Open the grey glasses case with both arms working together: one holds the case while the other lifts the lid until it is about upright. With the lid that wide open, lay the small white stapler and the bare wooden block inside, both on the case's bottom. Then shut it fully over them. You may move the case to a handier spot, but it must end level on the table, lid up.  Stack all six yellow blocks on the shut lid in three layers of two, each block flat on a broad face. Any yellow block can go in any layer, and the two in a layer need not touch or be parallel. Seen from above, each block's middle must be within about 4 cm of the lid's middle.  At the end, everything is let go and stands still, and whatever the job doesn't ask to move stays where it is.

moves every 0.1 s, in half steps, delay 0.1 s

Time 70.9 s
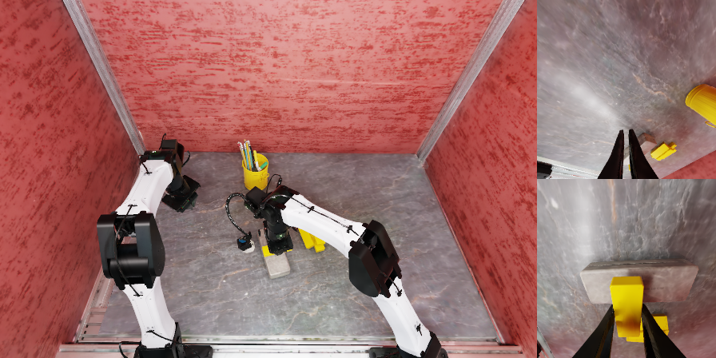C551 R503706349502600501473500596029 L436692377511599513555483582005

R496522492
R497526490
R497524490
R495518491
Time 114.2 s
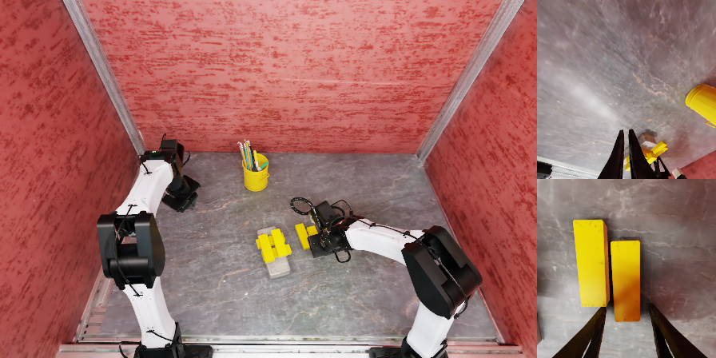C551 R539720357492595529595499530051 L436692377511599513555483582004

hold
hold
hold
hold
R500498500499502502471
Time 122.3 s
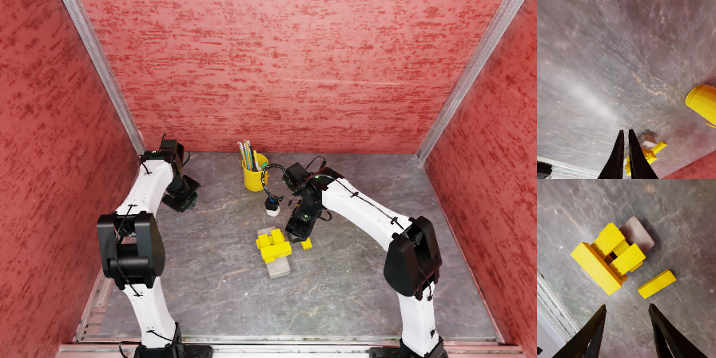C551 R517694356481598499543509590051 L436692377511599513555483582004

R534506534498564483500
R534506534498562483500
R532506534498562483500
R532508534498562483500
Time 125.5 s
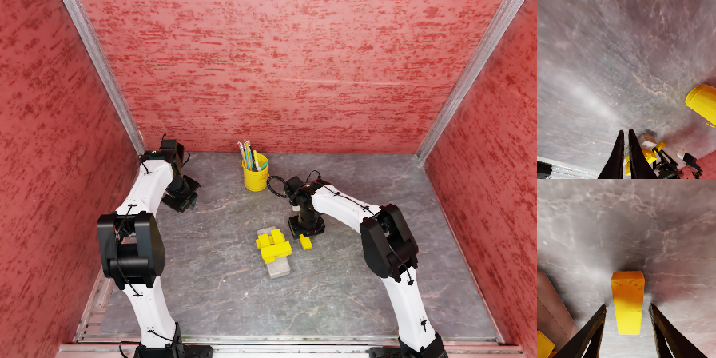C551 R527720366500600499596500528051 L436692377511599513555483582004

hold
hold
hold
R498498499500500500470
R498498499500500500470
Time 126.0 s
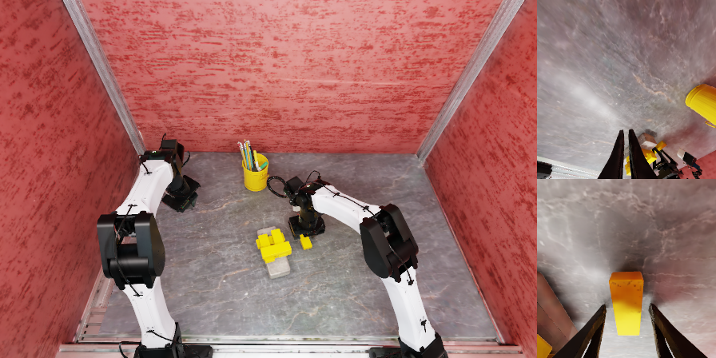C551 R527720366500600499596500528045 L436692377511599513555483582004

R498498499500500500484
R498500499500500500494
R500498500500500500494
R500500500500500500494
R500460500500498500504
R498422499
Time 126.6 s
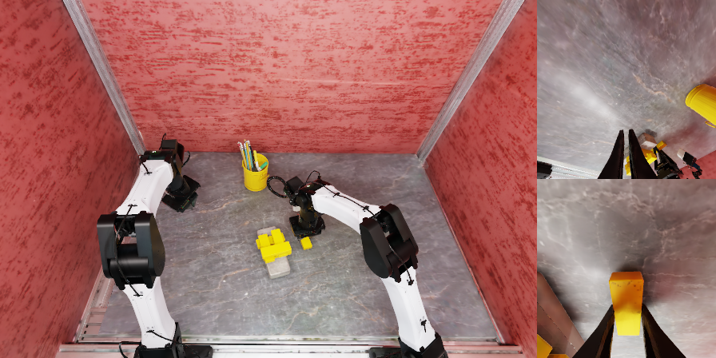C551 R527720366500600499596500528029 L436692377511599513555483582004

R491398498500486500500
R483386499502474501500
R480404490502460501500
R479424479498450499500
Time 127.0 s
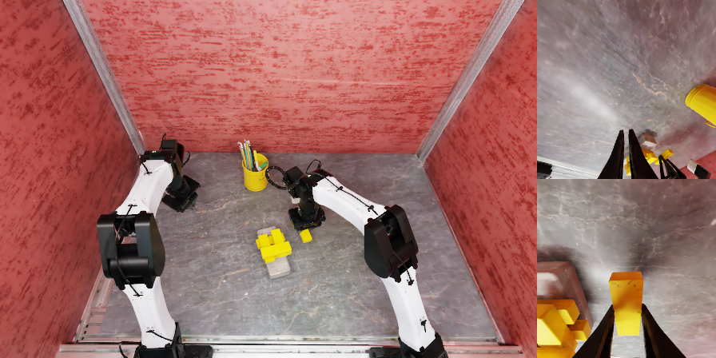C551 R525709368500600500595501532029 L436692377511599513555483582004

R475446470497442498500
R470454474497440498500
R469468478498438499500
R470480480497438498500
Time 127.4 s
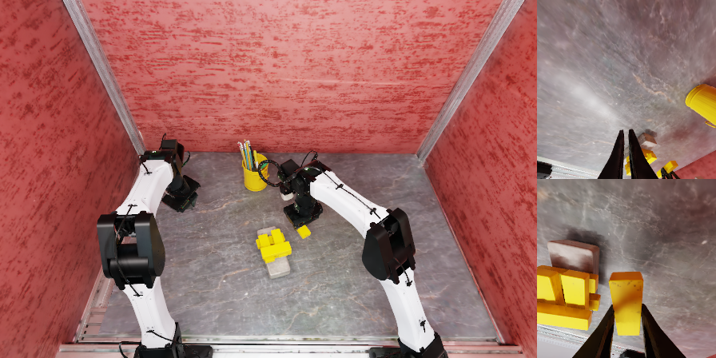C551 R521701366499600500585501553029 L436692377511599513555483582004

R470488480497438498500
R468488483498438499500
R468488483500436500500
R468488483500436500500
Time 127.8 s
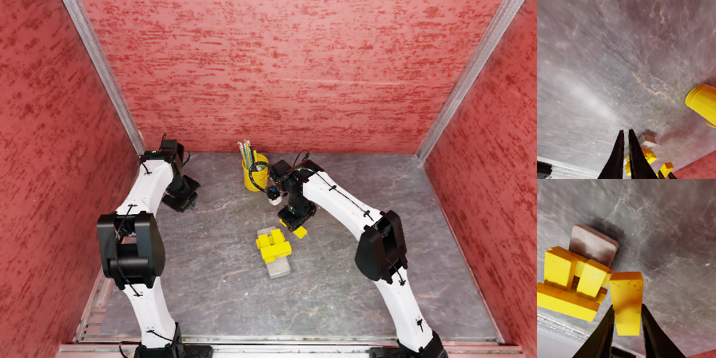C551 R516700364500600499564500576029 L436692377511599513555483582004

R467488484500436500500
R464490485500436500500
R465492483500436500500
R466492482500436500500
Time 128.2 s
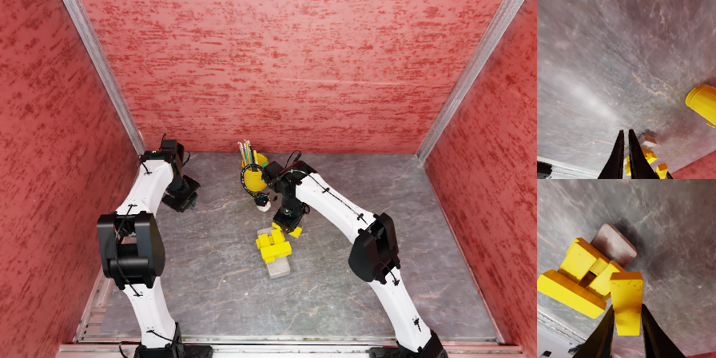C551 R511699363500600500544500590029 L436692377511599513555484582004

R466492482502438501500
R468492483500438503500
R466492482502438504500
R464492485502436504500
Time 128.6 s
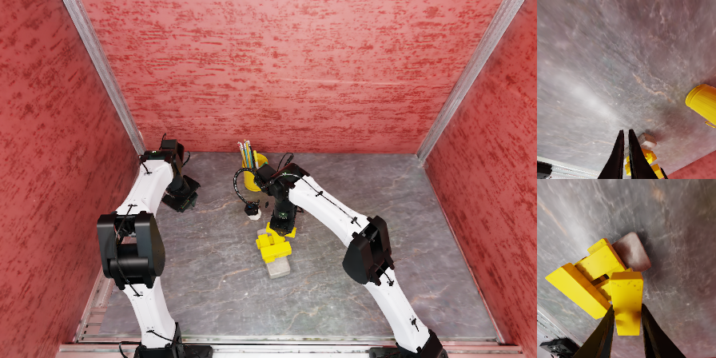C551 R507699361500600501514499599029 L436692377511599513555484582004

R462492484503436502500
R461494485505436504500
R469500484502446501500
R475502486500454500500
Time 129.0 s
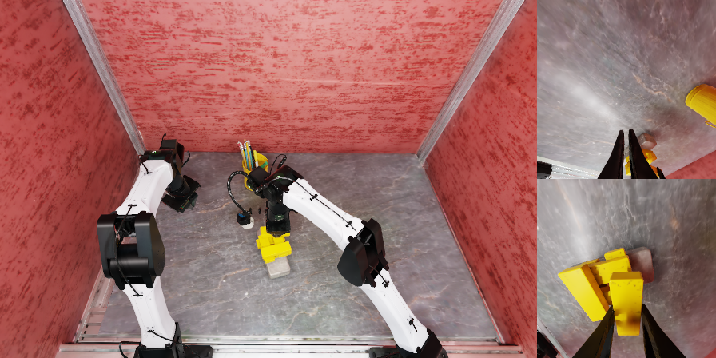C551 R502699359499600503490497599029 L436692377511599513555484582004

R482508491499468502500
R489512491497478500500
R493512490496486499500
R492514491496490499500
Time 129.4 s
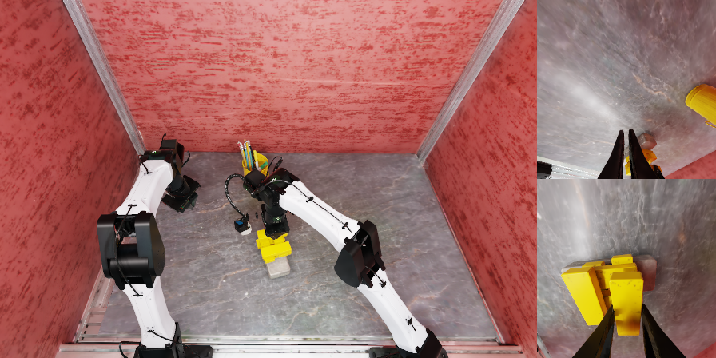C551 R501701359499600503477497597029 L436692377511599513555484582004

R492520491494492498500
R492514491496492499500
R490504493497494500500
R490494493499494502500
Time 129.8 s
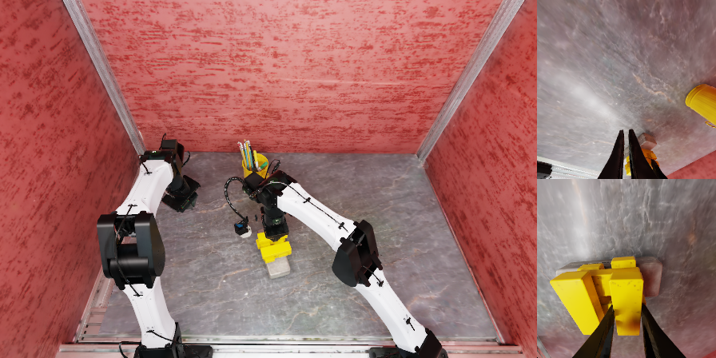C551 R501704359501600501476500597029 L436692377511599513555484582004

R490492493500494503500
R492494491499494502500
R493494490499494502500
R495494491499494502500
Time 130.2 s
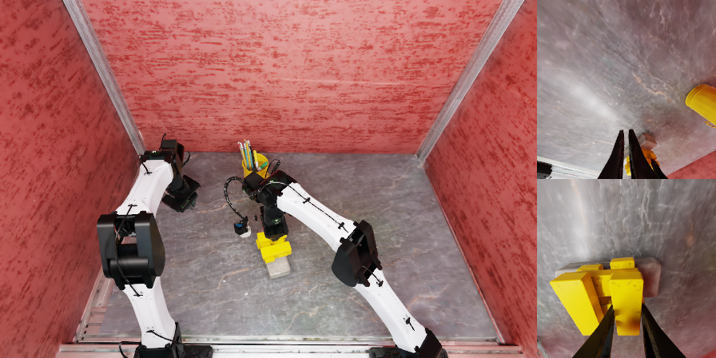C551 R500704359501600501475499597029 L436692377511599513555484582004

R495494494
R498494496
R500494497
R498494499
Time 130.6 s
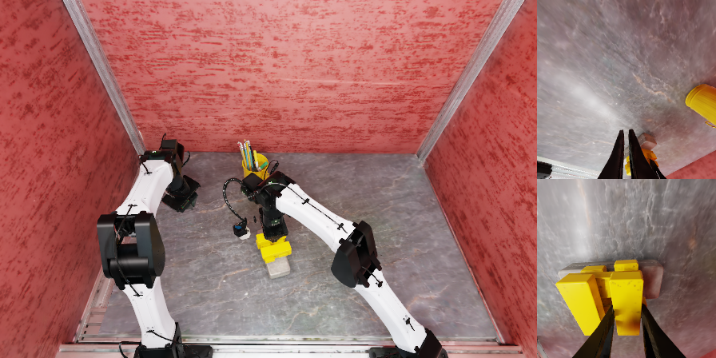C551 R500704358501600501473500596029 L436692377511599513555484582004

R498494499
R498494499
R498494499
R499494502
R499494502
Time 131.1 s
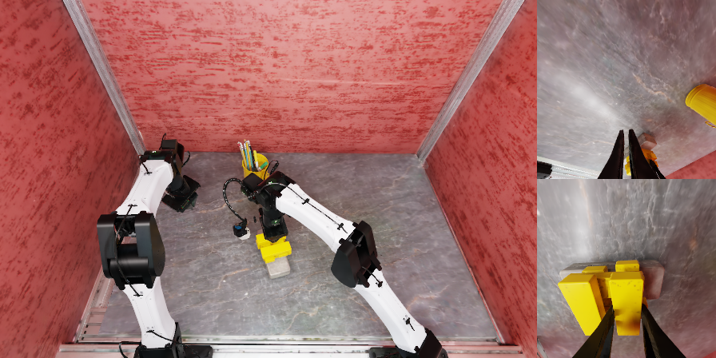C551 R500704358501600500473500596029 L436692377511599513555484582004

R499496502
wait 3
R502502501
R502504501
R500506500500500500514
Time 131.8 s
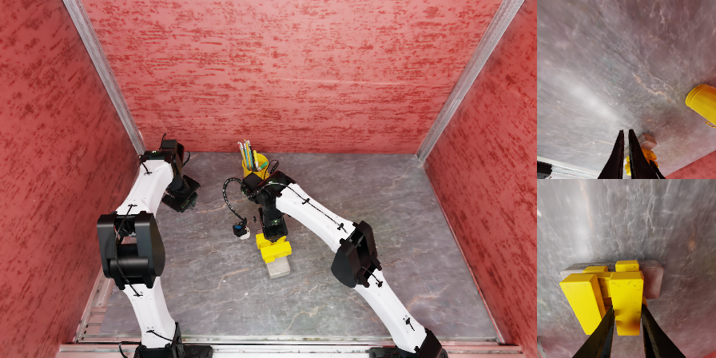C551 R500704358501600500473500596029 L436692377511599513555484582004

R499502502500500500510
R499500502502500501506
hold
hold
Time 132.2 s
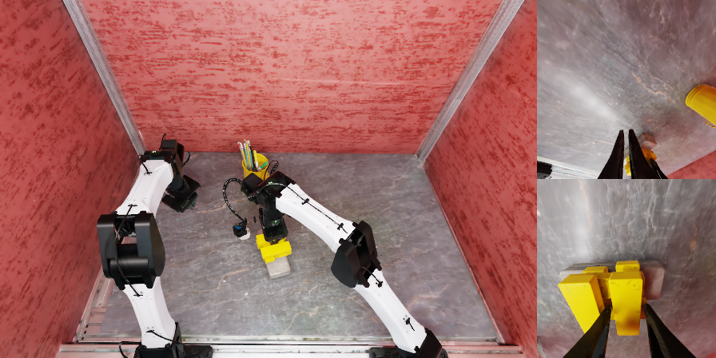C551 R500704358501600500473500596039 L436692377511599513555484582004

hold
R499468502505500506500
R499436502508500509500
R506420495510500510500
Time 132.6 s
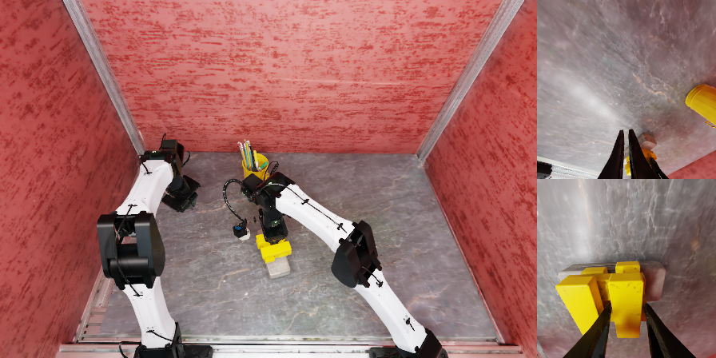C551 R500704358501600500473500596039 L436692377511599513555484582004

R513412490510500510500
R530430475504500505500
R537454468498500499500
R538480466494500495500
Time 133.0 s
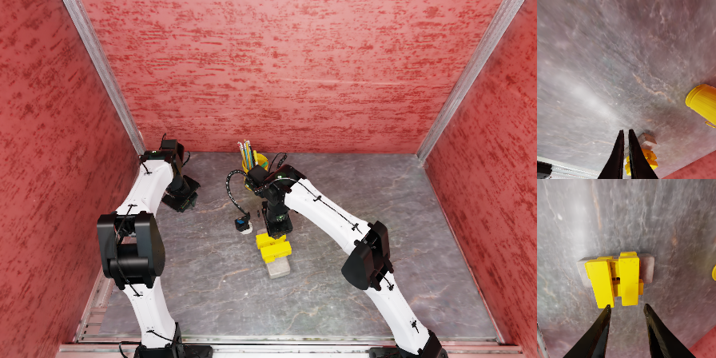C551 R503691355496600504473495596039 L436692377511599513555484582004

R525492477495500494500
R522496481495500496500
R521494483
R522492481497500498500
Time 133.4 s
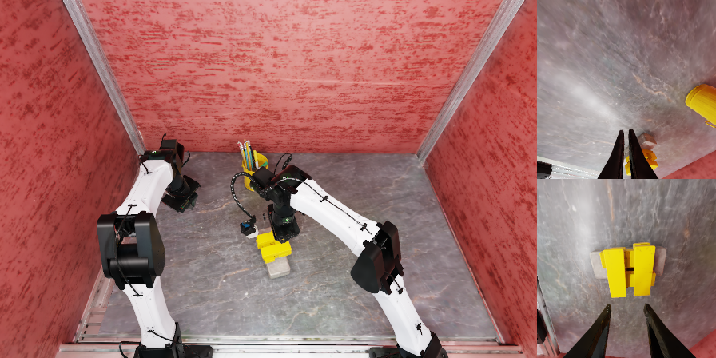C551 R506691352499600501473499596039 L436692377511599513555484582004

R515486487
R512486491
R514490488
R513490490
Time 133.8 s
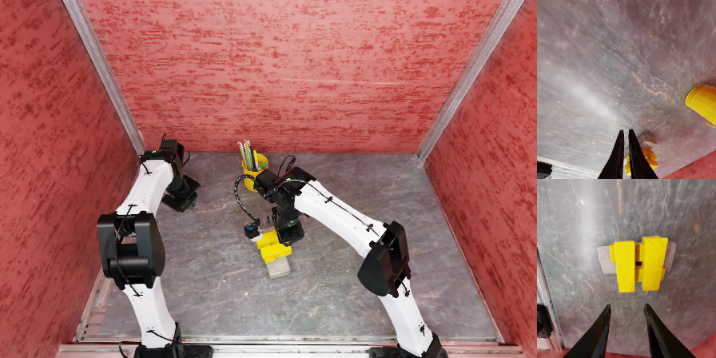C551 R510690349500600500473500596039 L436692377511599513555484582004

R508492493
R504492498
R500496500
hold
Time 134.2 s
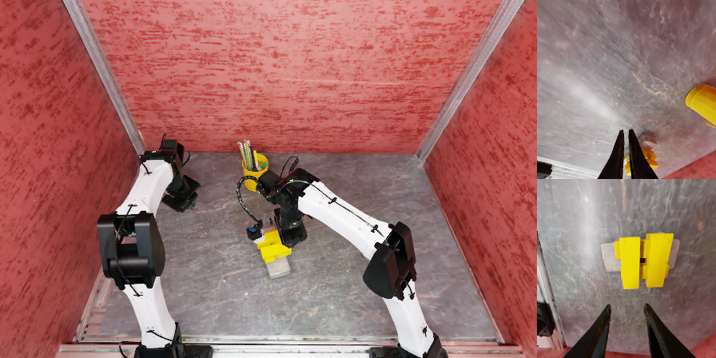C551 R510689348500600500473500596039 L436692377511599513555484582004

hold
hold
R502496501
R500496500
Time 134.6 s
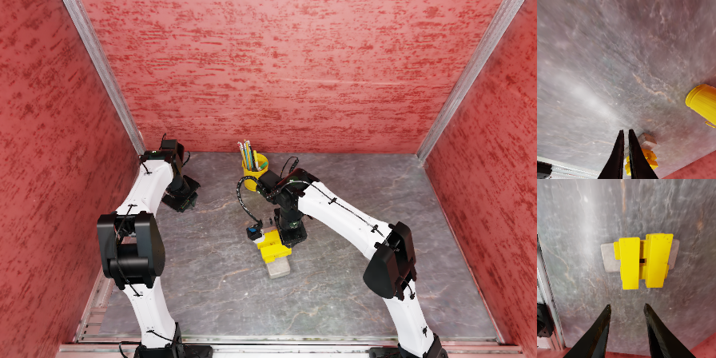C551 R510689348500600500473500596039 L436692377511599513555484582004

hold
hold
hold
hold
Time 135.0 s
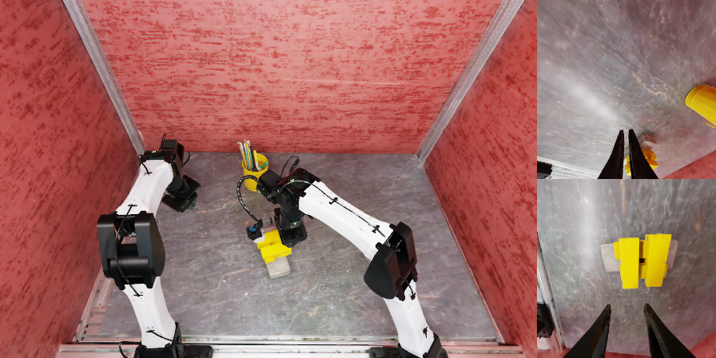C551 R510689348499600501473499596039 L436692377511599513555484582004

hold
hold
hold
hold
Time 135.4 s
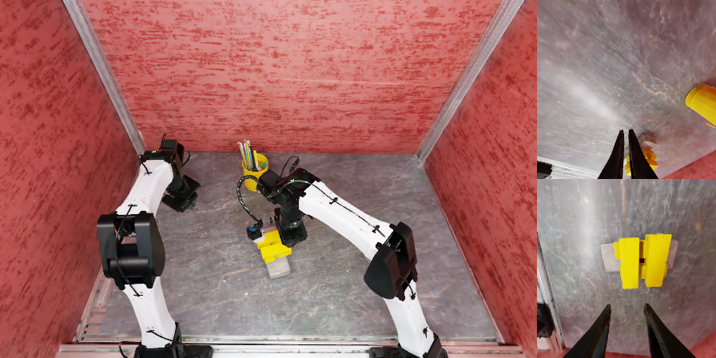C551 R510689348499600501473499596039 L436692377511599513555484582004

hold
hold
hold
hold
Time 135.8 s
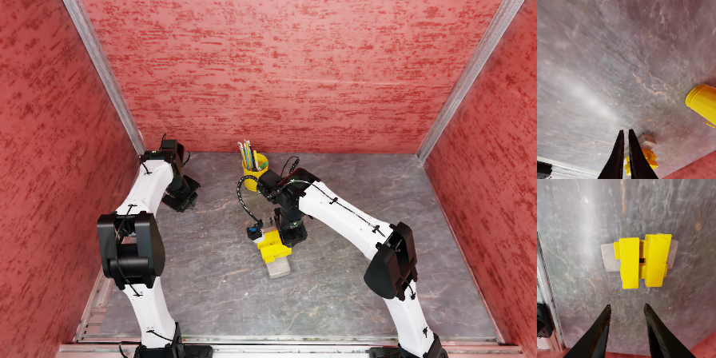C551 R510689348499600501473499596039 L436692377511599513555484582004

hold
hold
hold
hold
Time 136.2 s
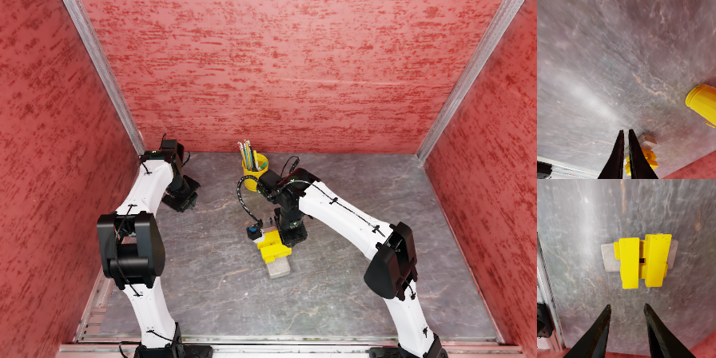C551 R510689348499600501473499596039 L436692377511599513555484582004

done
